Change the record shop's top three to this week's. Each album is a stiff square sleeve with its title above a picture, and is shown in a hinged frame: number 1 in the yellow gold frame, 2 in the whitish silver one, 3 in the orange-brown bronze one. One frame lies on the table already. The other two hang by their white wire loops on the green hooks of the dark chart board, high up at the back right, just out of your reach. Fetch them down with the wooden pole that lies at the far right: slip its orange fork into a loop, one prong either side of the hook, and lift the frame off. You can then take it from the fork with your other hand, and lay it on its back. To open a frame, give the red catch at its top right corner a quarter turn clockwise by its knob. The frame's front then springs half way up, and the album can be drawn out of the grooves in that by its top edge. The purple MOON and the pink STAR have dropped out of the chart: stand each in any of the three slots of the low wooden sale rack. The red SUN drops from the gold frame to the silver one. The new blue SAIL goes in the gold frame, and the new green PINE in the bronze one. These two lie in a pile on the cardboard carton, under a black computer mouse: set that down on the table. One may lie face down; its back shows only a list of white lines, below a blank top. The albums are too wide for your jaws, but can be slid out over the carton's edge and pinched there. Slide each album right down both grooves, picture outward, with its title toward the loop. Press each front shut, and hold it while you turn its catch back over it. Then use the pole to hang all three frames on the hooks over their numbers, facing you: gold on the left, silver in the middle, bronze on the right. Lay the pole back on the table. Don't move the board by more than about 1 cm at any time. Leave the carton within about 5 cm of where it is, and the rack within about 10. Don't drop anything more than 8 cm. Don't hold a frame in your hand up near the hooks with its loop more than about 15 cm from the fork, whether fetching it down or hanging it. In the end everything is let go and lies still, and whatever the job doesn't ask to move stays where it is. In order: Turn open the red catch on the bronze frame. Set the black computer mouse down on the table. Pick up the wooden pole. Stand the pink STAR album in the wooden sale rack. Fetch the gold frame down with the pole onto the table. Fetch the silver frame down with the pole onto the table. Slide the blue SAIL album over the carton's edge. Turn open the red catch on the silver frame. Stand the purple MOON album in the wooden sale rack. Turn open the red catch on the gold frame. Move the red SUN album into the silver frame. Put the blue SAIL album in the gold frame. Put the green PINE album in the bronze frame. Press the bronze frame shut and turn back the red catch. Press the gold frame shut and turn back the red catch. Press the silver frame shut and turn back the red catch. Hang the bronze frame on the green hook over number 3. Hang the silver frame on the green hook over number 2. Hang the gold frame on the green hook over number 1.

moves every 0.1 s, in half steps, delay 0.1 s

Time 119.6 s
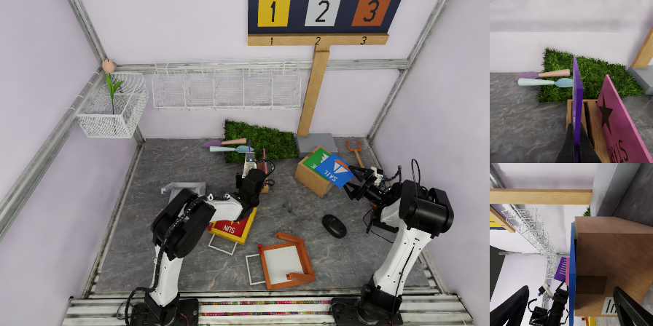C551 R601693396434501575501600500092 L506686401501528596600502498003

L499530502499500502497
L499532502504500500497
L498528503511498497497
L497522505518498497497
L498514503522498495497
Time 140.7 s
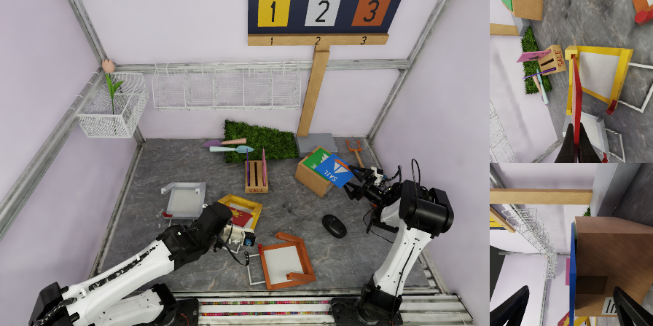C551 R601693396434501575501600500091 L487678340527570567473572436003

L431446448494486506497
L411458473493480507497
L422484489495482509497
L424496505495482509497
L427502519495486509497
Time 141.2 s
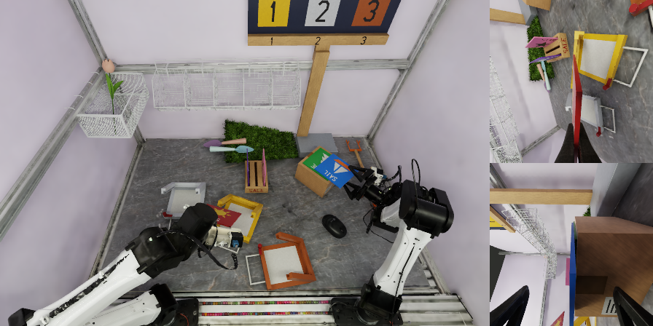C551 R601693396434501575501600500091 L477666334522570568479572434003

L417498531497484505497
L446496518498492503497
L456490518500498500497
L456488522500500500497
L435484537501492498497
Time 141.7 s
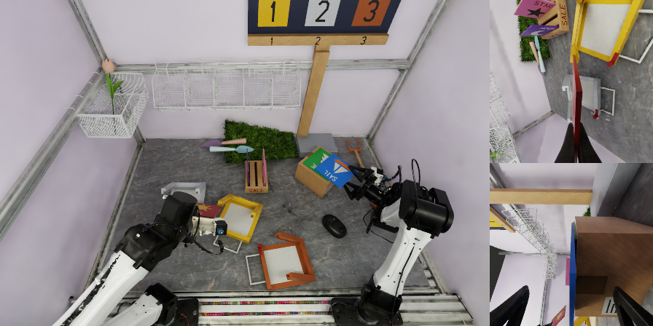C551 R601693396434501575501600500091 L462667340510572569486569429003

L462482528
L469482530507502497497
L466488536504502498497
L451488540504494498497
L459490543506496499497
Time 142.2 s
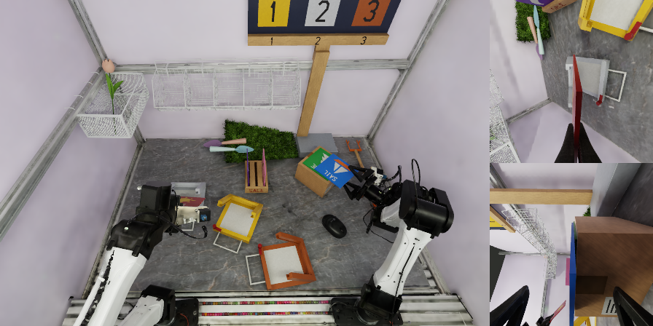C551 R601693396434501575501600500091 L449666347502573569494569428003

L477492537508502498497
L484494533508502498497
L489492526508502498497
L495498523507504497497
L500504519504504498497
